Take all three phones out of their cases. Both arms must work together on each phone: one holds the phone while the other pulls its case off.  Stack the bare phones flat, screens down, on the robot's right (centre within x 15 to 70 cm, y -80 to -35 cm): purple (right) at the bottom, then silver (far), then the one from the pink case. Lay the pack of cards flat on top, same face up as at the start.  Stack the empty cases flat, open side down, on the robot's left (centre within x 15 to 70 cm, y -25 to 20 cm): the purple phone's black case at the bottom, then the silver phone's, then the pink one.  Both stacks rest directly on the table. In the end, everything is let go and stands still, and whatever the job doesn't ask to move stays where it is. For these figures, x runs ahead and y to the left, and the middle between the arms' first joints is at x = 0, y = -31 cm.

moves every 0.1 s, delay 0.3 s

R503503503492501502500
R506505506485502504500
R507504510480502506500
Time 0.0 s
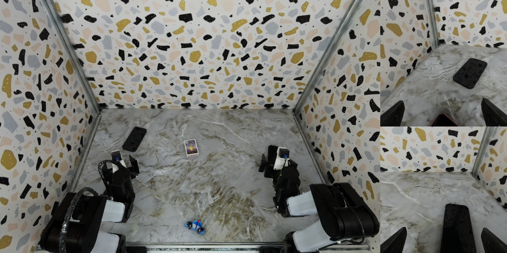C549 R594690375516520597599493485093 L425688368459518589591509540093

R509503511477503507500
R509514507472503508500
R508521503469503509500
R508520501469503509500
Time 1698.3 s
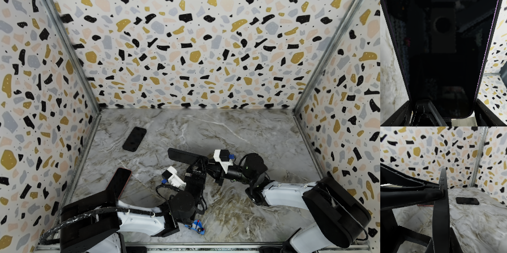C549 R509665350404500528528496596010 L511661349528496596499400496074

R486499467503482500491 L502492522501502501490
R484499465503480499491 L502491523501502501490
R483499461504479499491 L502491523502501501490
R481499459504477499491 L500491520
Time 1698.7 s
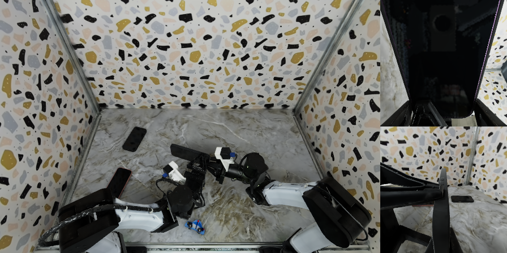C549 R511666353406500534533497594010 L512662352536497593499400497074

R480499456505476499491 L499491517502497500490
R479499454505475499491 L498490515503496500490
R478498454505474499491 L497490515503496500490
R478498453505474499491 L497490515503495500490
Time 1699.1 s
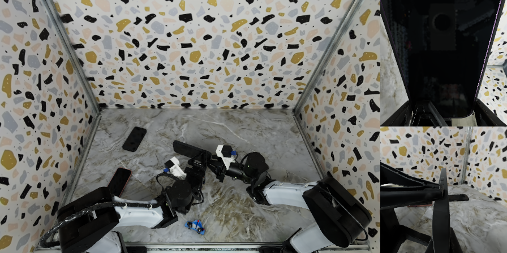C549 R512666355407501538538498593010 L514662355541498591499400498074

R478498453505474499491 L497490515503495500490
R478498453505474499491 L497490514503495500490
R478498453505474500491 L497490514503495500490
R478497453505474500491 L497489514503495500490
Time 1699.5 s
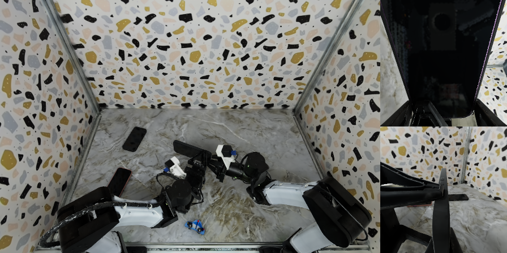C549 R512666355408501538538499592010 L514662355542498591498400499074

R478498453505474500491 L497490514503495500490
R478498453505474499491 L497490514503495501490
R478498453505474500491 L497490514503495500490
R478498453506474500491 L497489514503495500490
R478498453505474500491 L495490510503493500490
R478497453506474500491 L493490506503491500490
R478497453506474500491 L491491502503489500490
R478497453506474500491 L489491498503487500490
R479497455506476500491 L488492496504487500490
R480497458506477500491 L487492494504487500490
R481497461506479500491 L487493493504487501490
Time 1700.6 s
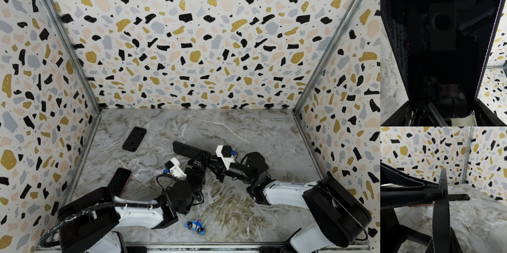C549 R512666354407501536536499593010 L514662354539498592498400499074

R482497464505481500491 L487493491504488500490
R484498467505483500491 L487494491504488500490
R486498471505485500491 L488495490503488500490
R488498475504487500491 L489496489503489500490
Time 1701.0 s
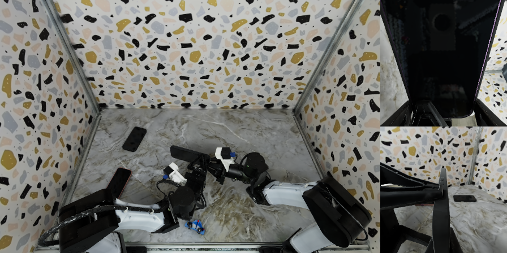C549 R510666351404501529529498596010 L512662351532498595499400498074

R489499478504489500491 L490497489503489500490
R491500482503491499491 L491498494502491500490
R493500486503493499491 L492498494502491500490
R494500490502495500491 L494499494502493500490
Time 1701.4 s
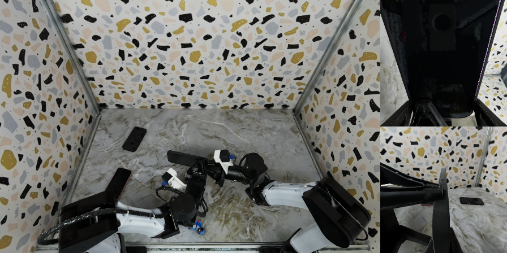C549 R508665347403500522522497597010 L510661347525496597499400496074

R495500492502496500491 L494499493502493500490
R496500494502497500491 L494499493501493500490
R497500496 L494500492501493500490
R498501498 L495501492501493500490
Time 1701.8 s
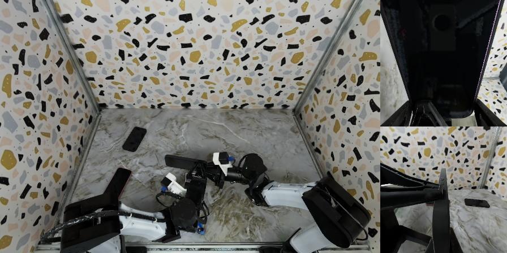C549 R507665344401500517517496598010 L509661344519495598500400495074

L495501495501494500490
R500501503 L496501497501496500490
R501501505501503500491 L497501499500497500490
R501501506500503499491 L498501500
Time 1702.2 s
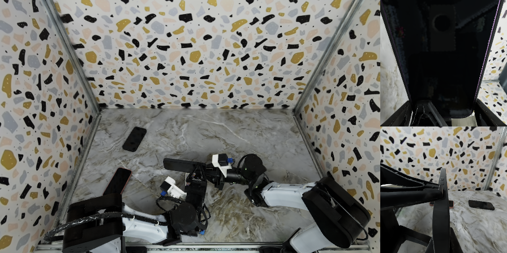C549 R506665342401499513513495599010 L508661342515494599500400494074

R501501506500503499491 L498501500
R501501505500503499491 L498501500
R501501505500503499491 L498501500
R501501505500503499491 L498501500
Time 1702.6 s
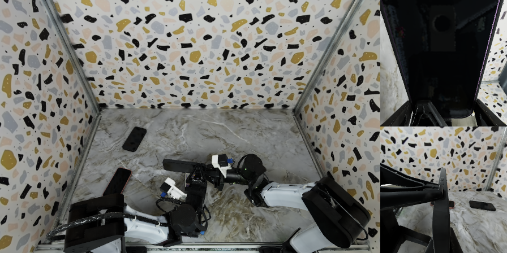C549 R506665341401499512512495599010 L508661341514494599500400494074

R501501505
R501500505
R501500504
R501500504
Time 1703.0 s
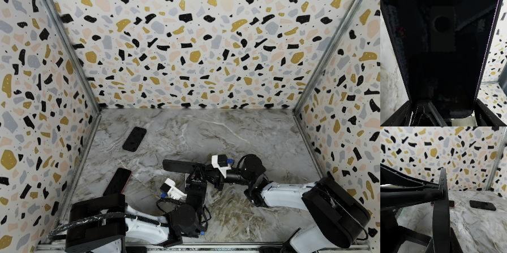C549 R506665341401500512512495599010 L508661341513494599500400494074

R501500504
R501500504
R501500504
R501500504
R501500504
R501500504
R502500504
R503500500500507501491 L502499496500505501490
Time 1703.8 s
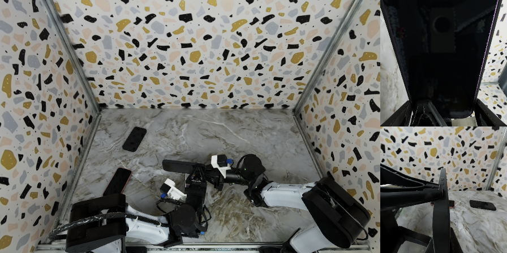C549 R506665341401500512512495599010 L507661341512494599499400494074

R505499496500513501491 L503499492500511501490
R507500493500518501491 L505499488500516501490
R509502490500520501491 L506501485500520501490
R510504490500520501491 L507503485499521501490
R510505491499520500491 L508504486499522501490
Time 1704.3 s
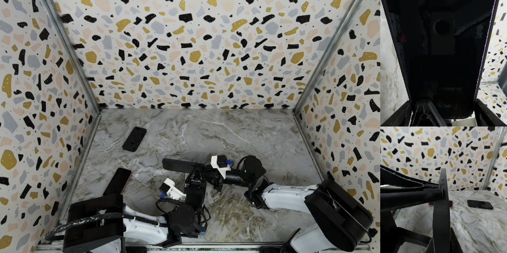C549 R506664341402500518518495598010 L507660340515494599499400494074

R510505491499520500491 L509504485499522501490
R511505491500520500491 L509505485499522501490
R511506491500519500491 L509505485499522502490
R511505491500519501491 L509505486499523502490
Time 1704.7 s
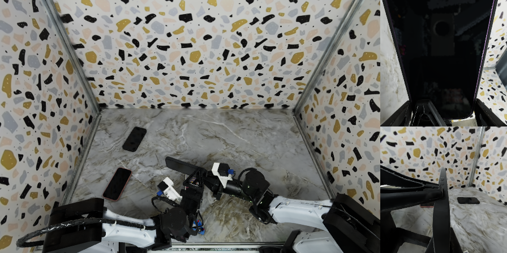C549 R507664337407499537537495593010 L509660336533494594499400494074

R511505491500519500491 L509505485499523502490
R511505490500519500491 L509505484499523502490
R511505489501519500491 L509505484499522502490
R511504489501518500491 L509505484500522502490
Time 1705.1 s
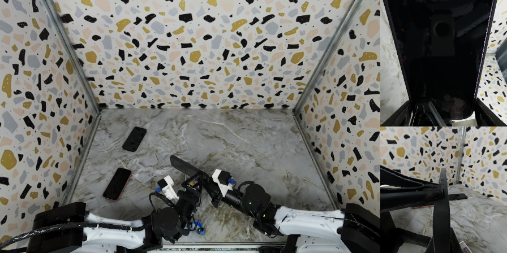C549 R509664333416499555555495584010 L510660332550495586498400495074

R511504489501518500491 L509505483500522502490
R511503489502517500491 L508504483500522502490
R510502488502517500491 L507504482500522502490
R508502489502517499491 L505504483500521502490
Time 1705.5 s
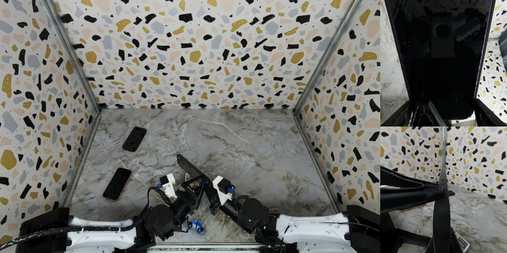C549 R511664330430499571571496570010 L512660329566496575498400497074

R507500489503517499491 L504502482500521501490
R506499489503517498491 L504501482501521500490
R506498488503517498491 L504501482501521500490
R506498488503517498491 L503501482500521499490
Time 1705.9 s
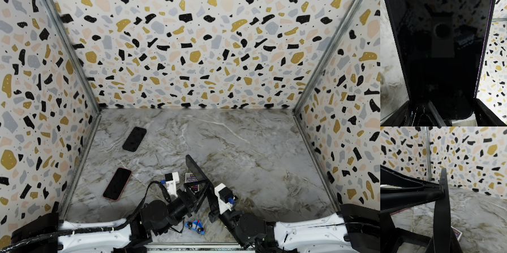C549 R514664326445499584584498555010 L515660325580499560499400498074

R503498492503511498491 L501501485500515499490
R503498493503509498491 L501501486500514499490
R502498492502508497491 L500501487499513499490
R502497492502509497491 L500501487499513499490
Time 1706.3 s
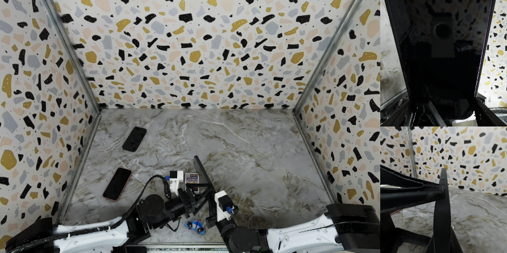C549 R516664323462498593593499538010 L517660321590499543500400498074

R502497491502510497491 L501501487499514499490
R502498491501510497491 L501502487498514500490
R503498491501510498491 L502502487498515500490
R502499494501507498491 L501502490498511500490
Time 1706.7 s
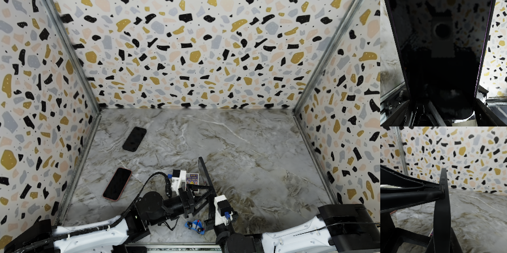C549 R517664320472498596596499528010 L518660319594499533500400498074

R501500497501503498491 L500504492497508500490
R499501498 L499504494497505500490
L499504495497504500490
L499504495497504500490
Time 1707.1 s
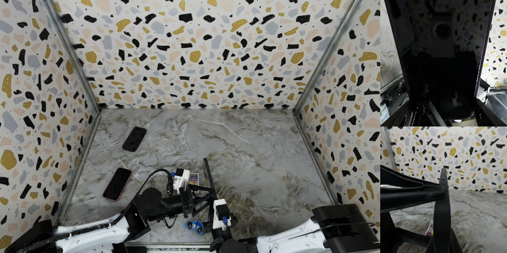C549 R518663318482497598598498518010 L519659317597498524499400497074

L499504495497503500490
L499504495497503500490
L499504496497503500490
L499505496497502501490
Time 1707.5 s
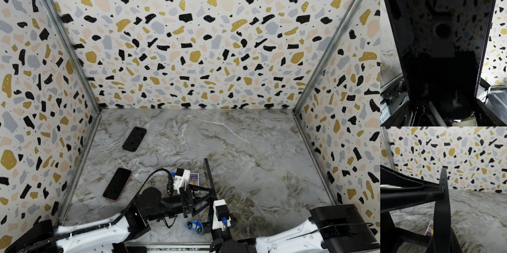C549 R518663318483497599599498517010 L519659316597498522499400497074

R499502500 L499505496497502501490
R499502500 L499506497497502501490
R499503500 L500506497497501501490
R499503500 L500506497497501501490
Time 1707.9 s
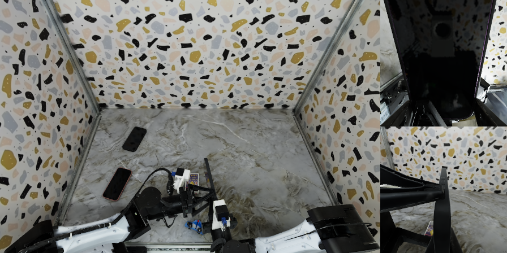C549 R518663318484497599599497516010 L519659316598498521498400497074

L500506497497501501490
L500505498497501501490
L500504498497501501490
L500504498
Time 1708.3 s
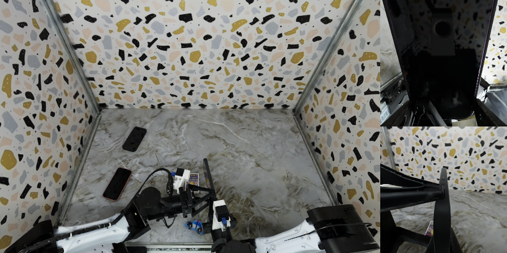C549 R518663318482497598598497518010 L519659316598498521498400497074

L500504499
L505503500498502502490
L509503501498504502490
L512502502498505502490
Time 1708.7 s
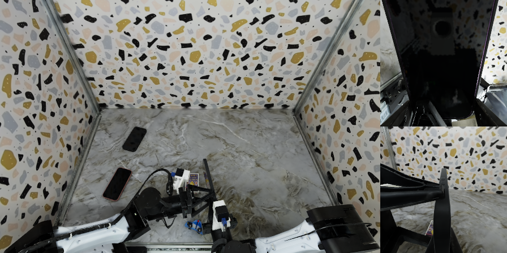C549 R518663318481497598598497518010 L518659316598497521498400497074

L513497502499504502490
R499498500 L513496503500503502490
R496498500 L512497504
R494498499500497498491 L512498504
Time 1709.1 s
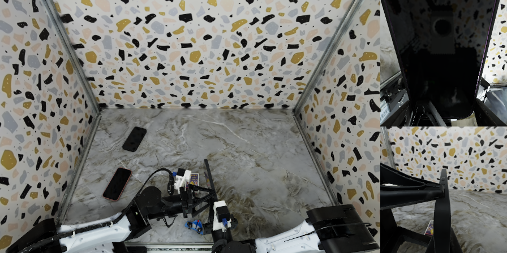C549 R519664318483497599599498517010 L519660316598498518498400499074

R493498499500497498491 L512495504501501502490
R492497499500496498491 L512494504
R492497499500496498491 L513494504
R491497498500496497491 L513494504501501502490
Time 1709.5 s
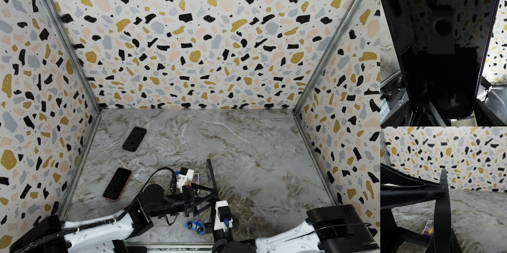C549 R520664318486497599599499514010 L521660316599499516499400499074

R491497498501496497491 L513494504
R490497498501496497491 L514494504
R490497498501496497491 L514494503501501502490
R489497497501496497491 L515494503501501503490
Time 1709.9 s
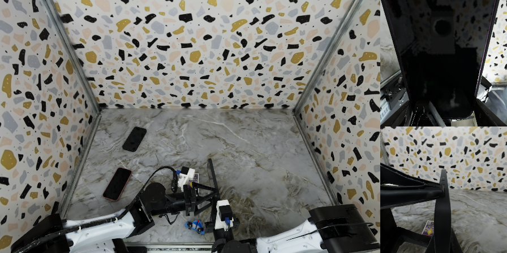C549 R521664318487497599599500513010 L522660317599500516500400500074

R488497497501496496491 L515494503501501503490
R487497496501495496491 L514494502502501502490
R487498496501495495491 L513495502
R486499496501495495491 L512495501
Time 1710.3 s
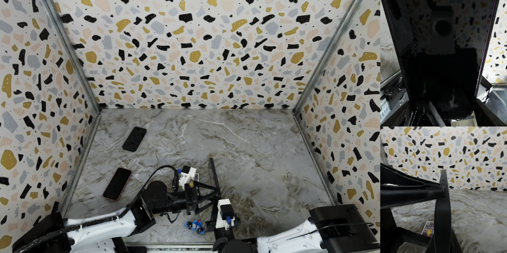C549 R522664319487497599599501513010 L522660317599501515501400500074

R486499495501495495491 L512496501
R486499495501495495491 L512495501
R486499495501495495491 L512496501
R486499495501495495491 L512496501
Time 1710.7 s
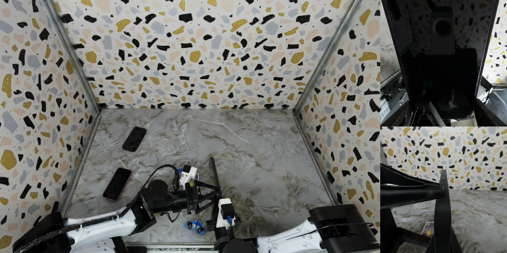C549 R522664319488497599599501512010 L523660318599502515502400501074

R486499495501495495491 L512496501
R486499495501495495491 L512495501
R486499495501495495491 L512496501
R486499495501495495491 L512495501
R486499495501495495491 L512495501
R485499495501495495491 L512496501
R486499495501495495491 L513496501
R486499495501495495491 L514496502502501502490
R486499495501495495491 L515495502502502503490
R485498495501495495491 L516495502502502503490
R485498494501495495491 L517496502502502503490
R484499494501494494491 L517496501502502503490
R484499493501494494491 L518496501502502503490
R483498493501494494491 L518496501502502503490
R483498492501494493491 L519496500502503503490
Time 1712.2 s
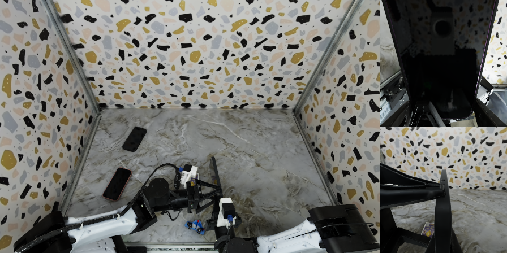C549 R523664320489497599599503511010 L524660318599503514503400501074

R482498492501493493491 L519496500503503502490
R481498491501493492491 L518496499503503502490
R481497490501493492491 L518495499503503502490
R480497490501493492491 L517495498503502501490
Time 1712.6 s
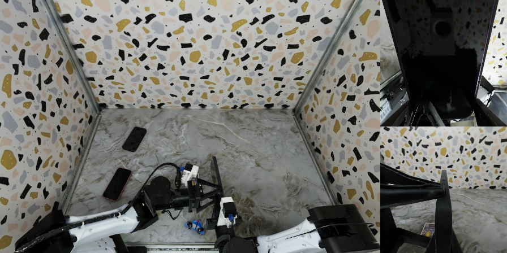C549 R523664321490497599599504510010 L524660319599505514505400502074

R480496490501493492491 L517494498504502501490
R480496490501493491491 L517494498504502501490
R480496490501493491491 L516494498504502501490
R479495490501493491491 L516494498504502501490
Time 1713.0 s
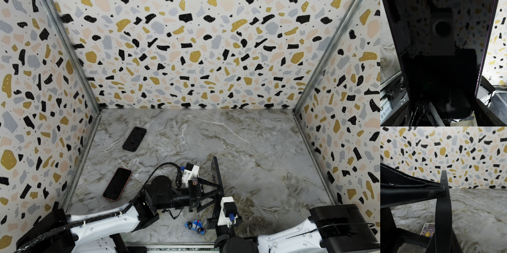C549 R524664321490497599599505510010 L525660319599506513505400503074

R479495490501492491491 L516493498504502501490
R479495489501493491491 L516493498504502501490
R479494489501493491491 L516492498504502501490
R479494490501493491491 L516492498504502501490
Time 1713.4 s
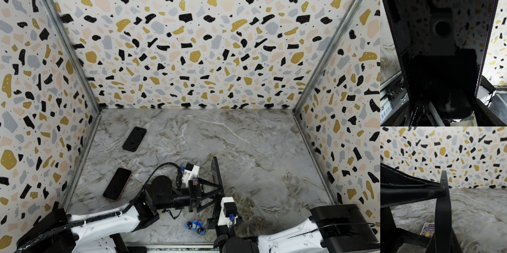C549 R524665321490497599599505510010 L525661319599506513506400503074

R479494490501493491491 L516492498504502500490
R479494489501493491491 L516492498504502500490
R479493489501493491491 L514491497504502500490
R479493489501493491491 L513491497505502499490
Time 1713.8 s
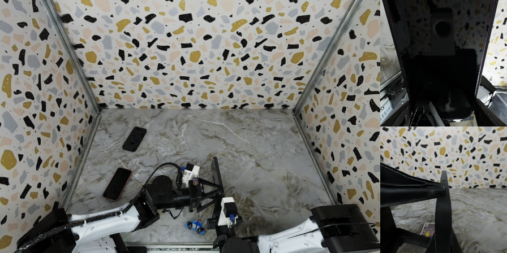C549 R524665321490497599599505510010 L525661319599507513506400503074

R479493489501493491491 L512491497505501499490
R479493489501493490491 L511490497505501499490
R479493489501493490491 L510490496505501498490
R479493489501493491491 L509491496505500498490
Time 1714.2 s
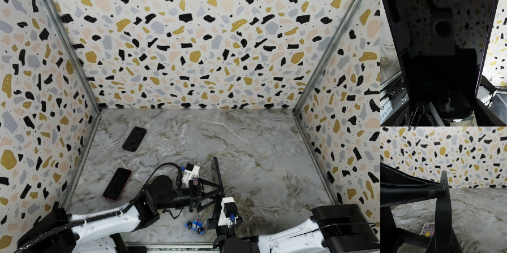C549 R524665321490497599599505510010 L525661319599507513506400503074

R479493489501493491491 L508493496504500498490
R479493489501493491491 L507494496504500498490
R479493490501493491491 L506493496504500498490
R479493490501493491491 L506494496504499498490
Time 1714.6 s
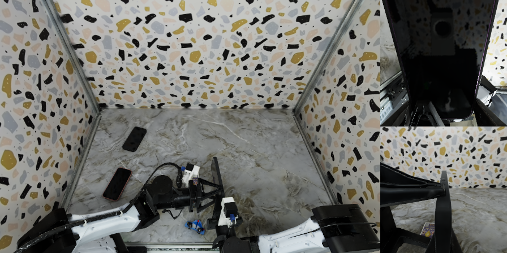C549 R524665321490497599599505510010 L525661319599507513506400503074

R480493490501493491491 L505494496504499498490
R481493490501493491491 L505494496504499498490
R481493491501494492491 L504494496504499498490
R482494492501494492491 L504494496504499498490
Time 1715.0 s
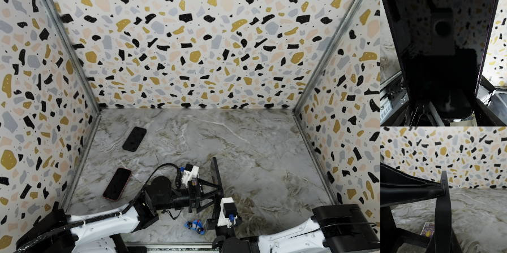C549 R524665320489497599599504511010 L524661319599506514505400503074

R482494492501494492491 L503495496504499498490
R483494493501494493491 L503495497504499498490
R484495493501494493491 L503496497504499498490
R484495494501495493491 L502496497504499498490
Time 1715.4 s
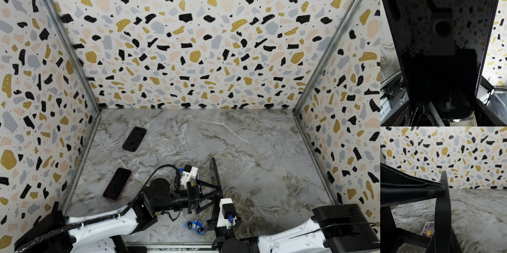C549 R523665320488497599599503512010 L524661318599504515504400503074

R486496495501495494491 L502497497504499499490
R486497495501495495491 L502499497504499499490
R487498496501495496491 L501499497504499499490
R488498496501496496491 L499500497504499499490
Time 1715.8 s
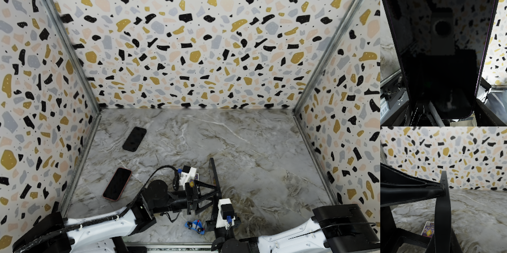C549 R522664319487497599599501513010 L523660318599502515502400503074

R490497497501496497491 L498500497504498500490
R491497497501496497491 L497500497504498500490
R493498498500496498491 L496501497504497500490
R495500499500497499491 L495503497504496501490
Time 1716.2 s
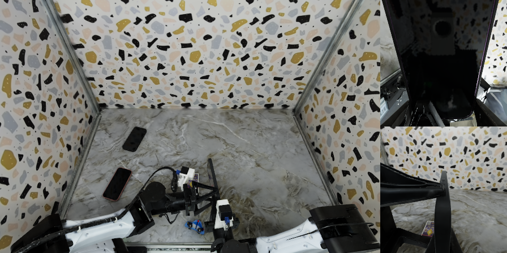C549 R521664319487497599599499513010 L521660317599500516500400503074

R497501500 L495504497504496501490
L497504498504497502490
R503502501 L500504499504498503490
R505501502 L502504499504499503490
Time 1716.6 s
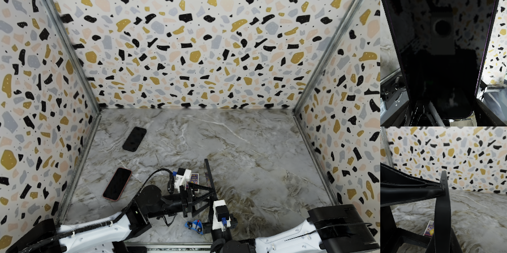C549 R518663318483497599599497517010 L519659316598498519497400503074

R506501502 L503504499504500503490
R506500502 L503503499504500503490
R506500502 L503503499504500502490
R505499502 L503502499504500502490
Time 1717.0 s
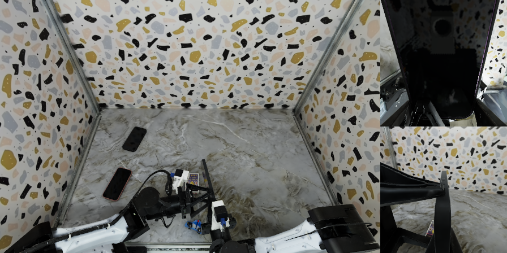C549 R517663318481497598598497519010 L518659316598498520497400503074

R505499501 L503502499504500502490
R504499501 L502500500504500501490
R504499501 L502500500504500501490
R503499501 L501499500504500501490
